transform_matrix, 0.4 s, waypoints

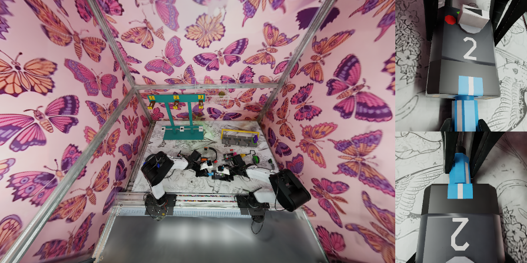R 166 -110 17, 2 72 -69, 100 -2 0, 64. L 169 -14 18, -23 -74 -63, -95 2 32, 21. Camera -107 35 872, 63 3 -78, 2 -100 -2
right matrix: 0.019 1.000 0.016 0.166 0.693 -0.025 0.721 -0.110 0.721 -0.002 -0.693 0.017; gripper: 0.064
left matrix: 0.226 -0.946 -0.235 0.169 -0.669 0.025 -0.743 -0.014 0.708 0.325 -0.627 0.018; gripper: 0.021

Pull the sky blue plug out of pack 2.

right matrix: 0.092 0.996 0.002 0.156 0.767 -0.073 0.638 -0.130 0.635 -0.057 -0.770 -0.003; gripper: 0.050
left matrix: 0.390 -0.853 -0.346 0.159 -0.736 -0.063 -0.675 0.008 0.554 0.518 -0.652 -0.002; gripper: 0.005
